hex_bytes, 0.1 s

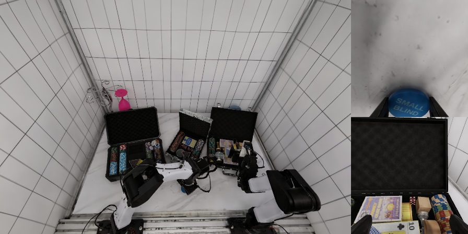R 403 767 472, 22 21 95, 98 -4 -21, 93. L 77 863 280, -1 100 0, 59 1 -80, 47. Camera 877, 2 73 68, 100 -2 0

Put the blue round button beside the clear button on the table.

8008008008008008000007FD7FD7FF7F97F07F93E8
